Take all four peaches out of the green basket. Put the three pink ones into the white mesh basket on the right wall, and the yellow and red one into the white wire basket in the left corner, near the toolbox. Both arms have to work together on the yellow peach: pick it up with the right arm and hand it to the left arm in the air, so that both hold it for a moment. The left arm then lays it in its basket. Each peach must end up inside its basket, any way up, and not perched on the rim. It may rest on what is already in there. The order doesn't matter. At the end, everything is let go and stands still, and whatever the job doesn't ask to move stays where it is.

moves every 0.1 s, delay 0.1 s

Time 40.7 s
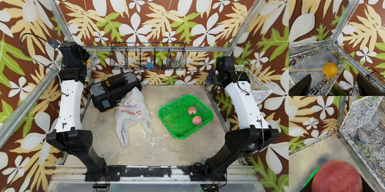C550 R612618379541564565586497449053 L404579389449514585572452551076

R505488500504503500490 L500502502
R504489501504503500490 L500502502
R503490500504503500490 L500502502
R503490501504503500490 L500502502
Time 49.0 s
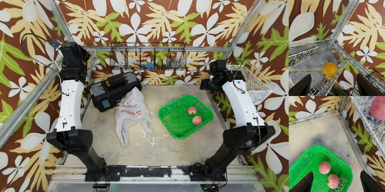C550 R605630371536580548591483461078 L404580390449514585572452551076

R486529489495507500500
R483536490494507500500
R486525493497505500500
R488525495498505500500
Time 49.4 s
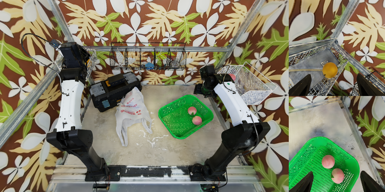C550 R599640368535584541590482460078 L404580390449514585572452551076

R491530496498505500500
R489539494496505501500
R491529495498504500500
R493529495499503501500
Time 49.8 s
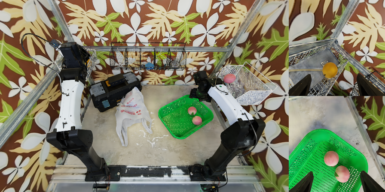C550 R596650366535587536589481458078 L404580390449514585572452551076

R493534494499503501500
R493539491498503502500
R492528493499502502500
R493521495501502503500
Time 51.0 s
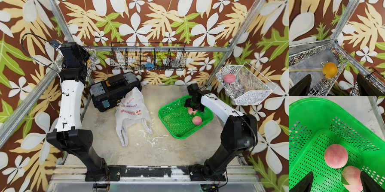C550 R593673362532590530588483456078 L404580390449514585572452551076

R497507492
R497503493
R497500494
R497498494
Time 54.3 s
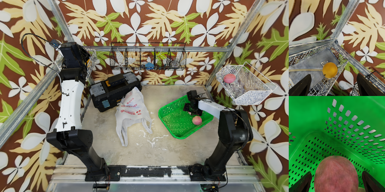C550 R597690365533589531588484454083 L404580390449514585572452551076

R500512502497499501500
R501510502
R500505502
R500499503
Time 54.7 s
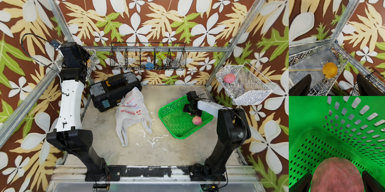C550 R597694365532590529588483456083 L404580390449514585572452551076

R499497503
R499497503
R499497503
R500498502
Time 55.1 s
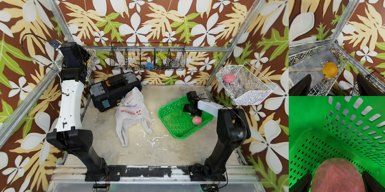C550 R597693365532590529588483456083 L404580390449514585572452551076

hold
hold
hold
R500501499500500500460
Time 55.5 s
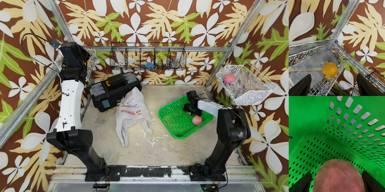C550 R597693366531590530588484456083 L404580390449514585572452551076

R500500499500500500460
R500500499500500500460
R500500499500500500460
R500500499500500500460
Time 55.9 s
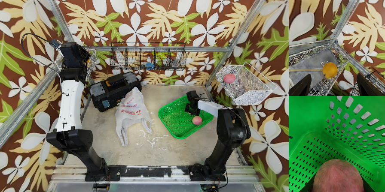C550 R597693366531590530588484456055 L404580390449514585572452551076

R500500499500500500460
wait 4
R498488499501501500490
R496476499502503500490
R495457499503504500490
R495438501506506500490
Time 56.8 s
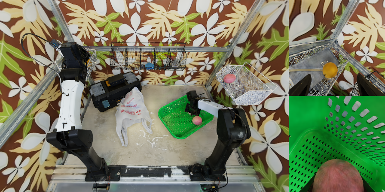C550 R597692365532591528588483455055 L404580390449514585572452551076

R496421503509508500490
R498416499510509499490
R504419494509510498490
R509423490508510498490
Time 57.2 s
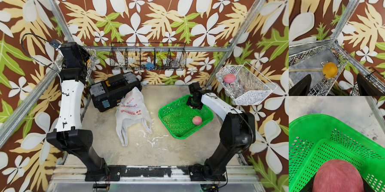C550 R595671368532588534585489449055 L404580390449514585572452551076

R514425489508509497490
R519425490509509497490
R526425491511509497490
R532426492512510497490
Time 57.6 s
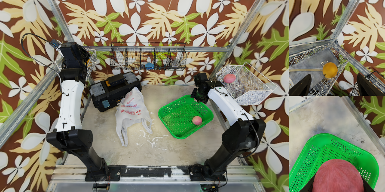C550 R597649368534585540582494443055 L404580390449514585572452551076

R539429493513510497490
R542431495514509497490
R547438498514508498490
R551443502514507498490
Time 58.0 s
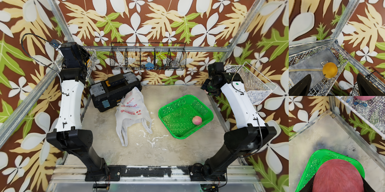C550 R609629369539578548576502434055 L404580390449514585572452551076

R548460507511505499490
R543478512507503501490
R532494515503501502490
R530506517501501504490
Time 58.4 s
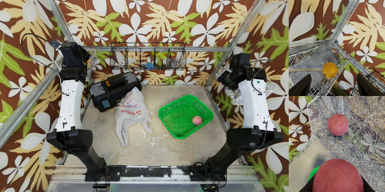C550 R626615370545571554569511428055 L404580390449514585572452551076

R528510517501502504490
R527510515502502504490
R521512514501502504490
R515511513501501504490
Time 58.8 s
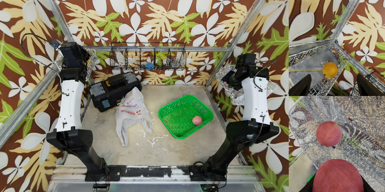C550 R636620374544575550565512425055 L404580390449514585572452551076

R511508512502501503490
R509507510502501502490
R508505508502501502490
R507505509502501502490
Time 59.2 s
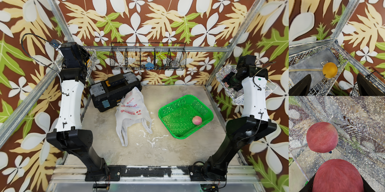C550 R640625376542577548563513424054 L404580390449514585572452551076

R507505509
R507504509503501501490
R507502509503501501490
R508503509503502501490
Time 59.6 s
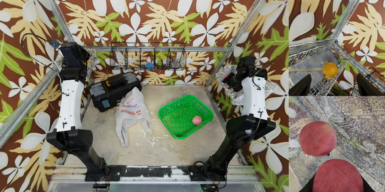C550 R641627377541578547563513423054 L404580390449514585572452551076

R506503508
R504500508503501500490
R503498507503501500490
R503497506503501500490
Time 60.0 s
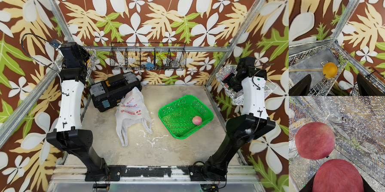C550 R642628377541579546562513423054 L404580390449514585572452551076

R503498506503501500490
R503497506503501500490
R503498506
R502498504
R501498502
R500498501
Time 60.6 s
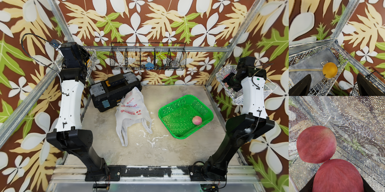C550 R643628379541578547561515423054 L404580390449514585572452551076

hold
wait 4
R500500500500500500525
R500500500500500500525
R500500500500500500521
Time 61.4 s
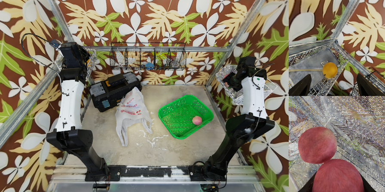C550 R643628379541578548561515423067 L404580390449514585572452551076

hold
hold
hold
R494492494498497497500
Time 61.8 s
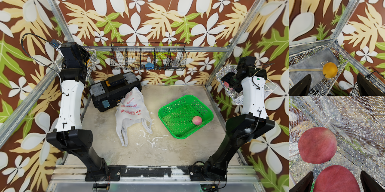C550 R643628379541577548561515423078 L404580390449514585572452551076

R489483487497494494500
R477477482495490492500
R468472477493488490500
R460466475493487488500
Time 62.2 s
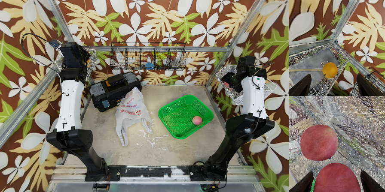C550 R641627378541578547565512425078 L404580390449514585572452551076

R457468473493486489500
R455478471491485490500
R458485471489486490500
R461497470487486491500
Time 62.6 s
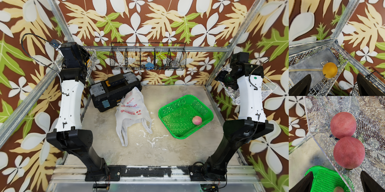C550 R626620375540577550576503436078 L404580390449514585572452551076

R462508469484485492500
R471512471485487493500
R475516471485486494500
R477521471485486494500
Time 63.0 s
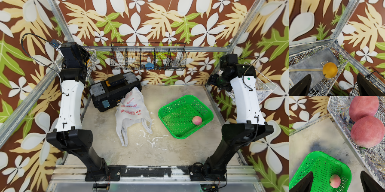C550 R614623370536581546585492448078 L404580390449514585572452551076

R481518473487487495500
R482521474487486495500
R483524475487486496500
R485524476488486497500
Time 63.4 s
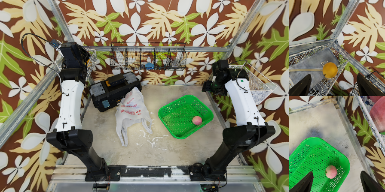C550 R608632364533587538591482461078 L404580390449514585572452551076

R485525478488486498500
R486528478487485499500
R486527478488486499500
R486530477487486499500
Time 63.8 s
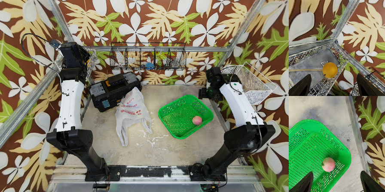C550 R604643359530591528594477475078 L404580390449514585572452551076

R487531476487485500500
R488530477487486500500
R489531476487486500500
R489532477487486500500
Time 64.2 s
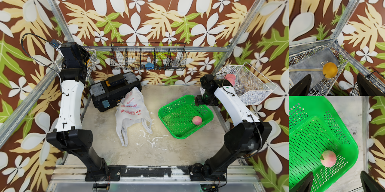C550 R601655354527594518596474490078 L404580390449514585572452551076

R489532477486486500500
R492521481490489500500
R493518484491490500500
R494519484491491500500
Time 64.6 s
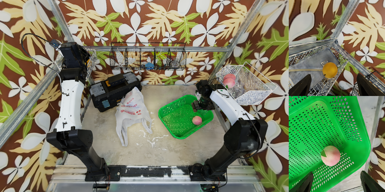C550 R599663350526596511597474502078 L404580390449514585572452551076

R494520483490492500500
R494519482490493500500
R494517483490493500500
R495517484490494500500
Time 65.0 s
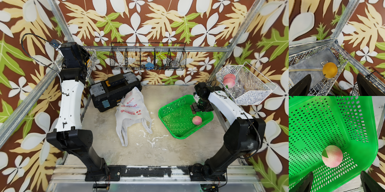C550 R598668348525596509596474508078 L404580390449514585572452551076

R495516484490494500500
R496516484490495500500
R496515483490495500500
R496514483491495500500
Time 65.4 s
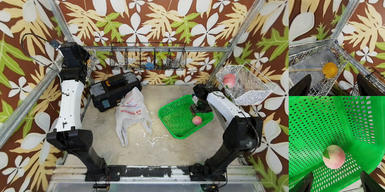C550 R597671348525597506596475511078 L404580390449514585572452551076

R496511484492495500500
R496508485493496500500
R497506486493496500500
R497506485493497500500
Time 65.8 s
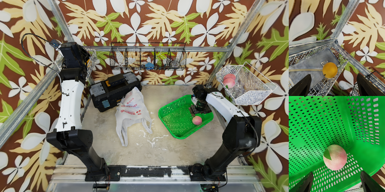C550 R597672347525597505596475513078 L404580390449514585572452551076

R497506485493497500500
R497506485493497500500
R498505486494498500500
R499503489495498500500
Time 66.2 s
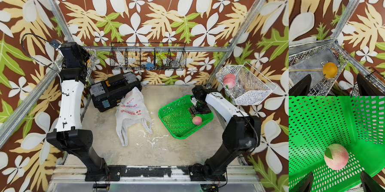C550 R596673346525597503596475515078 L404580390449514585572452551076

R500501493497499500500
R500500497
hold
hold
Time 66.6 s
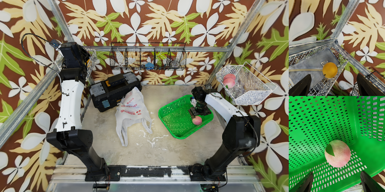C550 R596674344524597500595476517078 L404580390449514585572452551076

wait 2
R504514499500500500506
R508526499500500500506
R511532500
R510528506504500500500
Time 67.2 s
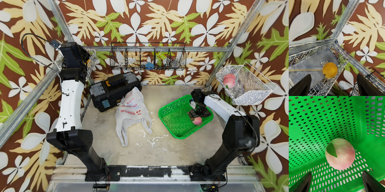C550 R597679341525597496595477519083 L404580390449514585572452551076

R510523511505501500500
R509520511505501500500
R508516511505501500500
R507514509504501500500
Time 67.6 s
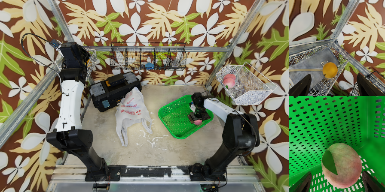C550 R599687340524597497595477519083 L404580390449514585572452551076

R506512509503501500500
R506511508
R506511506
R507511505
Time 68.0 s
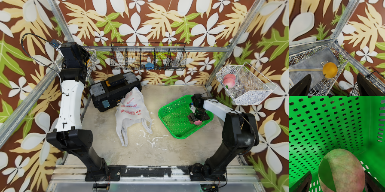C550 R600690341524597498595476519083 L404580390449514585572452551076

R506509505
R505507505
R504505504
R504503503
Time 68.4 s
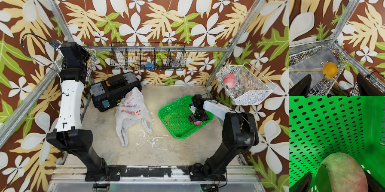C550 R600692341524597499595476519083 L404580390449514585572452551076

R504503503
R504503503
R504502502
R503501501
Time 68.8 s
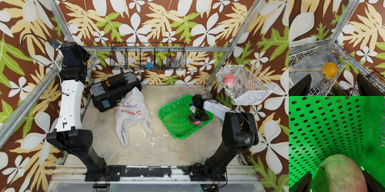C550 R601692342524597500595476518083 L404580390449514585572452551076

hold
hold
hold
hold
R500500499500500500460
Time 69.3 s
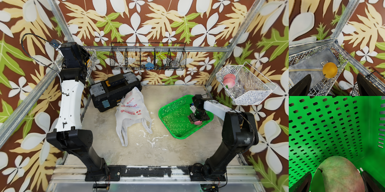C550 R601693342524597500595476518083 L404580390449514585572452551076

R500500499500500500460
R500500499500500500460
R499500500500499500460
R499500500500499500460
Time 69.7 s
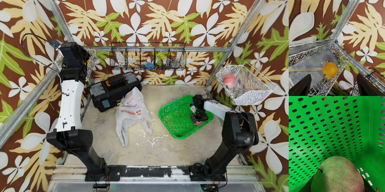C550 R602693342524597500596476517056 L404580390449514585572452551076

R499500500500499500460
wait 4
R499486501503500499490
R498473502505500498490
R497452503508500497490
R497433505511500495490
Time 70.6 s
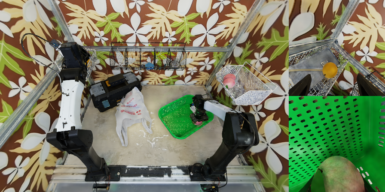C550 R601691342524597500595476518056 L404580390449514585572452551076

R499418508514501494490
R501414508515502493490
R504415505514502492490
R507417503513502492490
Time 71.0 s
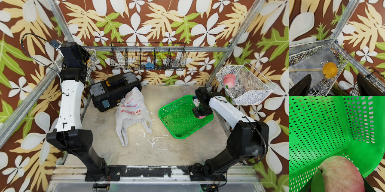C550 R600670345528595513594470516056 L404580390449514585572452551076

R511418503514502491490
R515418503514503491490
R520418505515502490490
R524419507515502490490
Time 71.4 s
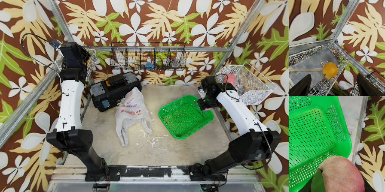C550 R602646349534591525592462512056 L404580390449514585572452551076

R533425510514501489490
R541432513513502488490
R551445517510501488490
R555453521509501488490
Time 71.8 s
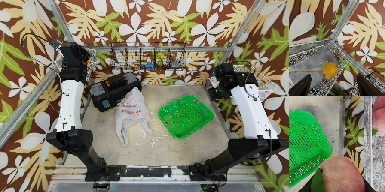C550 R611623353542582539589454503056 L404580390449514585572452551076

R553467521506500491490
R548477520505499493490
R543484519504498495490
R528487516505497497490
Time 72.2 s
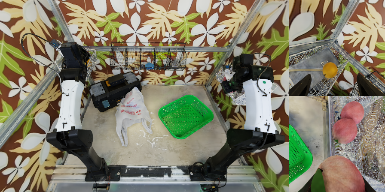C550 R629615358549577541585447499056 L404580390449514585572452551076

R527492518506497500490
R529497519506497502490
R532499522506498503490
R527499519506499503490
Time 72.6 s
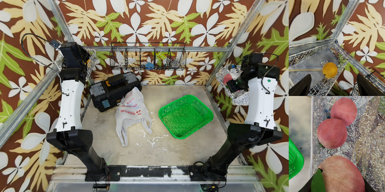C550 R639617361548578540585448500056 L404580390449514585572452551076

R517502516506498504490
R510503511506497505490
R509502510506497505490
R509503511506498505490
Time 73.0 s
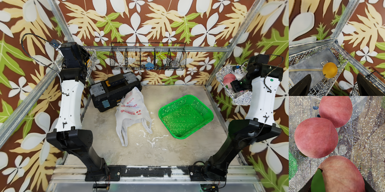C550 R646621363544581539588452500056 L404580390449514585572452551076

R509502511506499504490
R508503512505499503490
R507503512505499503490
R507503511505499503490
